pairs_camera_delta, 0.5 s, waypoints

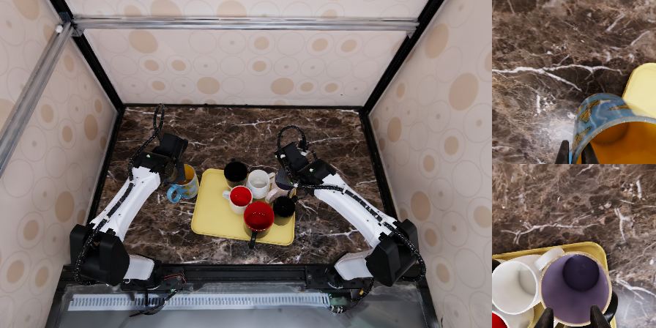R 148 38 919, -1 0 100, 96 29 1, 31. L -255 43 930, -14 15 98, 97 -15 17, 9. Camera 997, 2 -48 -87

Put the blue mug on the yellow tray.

R: position x=+82 y=+7 z=-17 rotation rx=+0.4 ry=-2.5 rz=+11.8 | L: position x=+61 y=+47 z=-49 rotation rx=+2.5 ry=-2.2 rz=-5.3 grip=-9
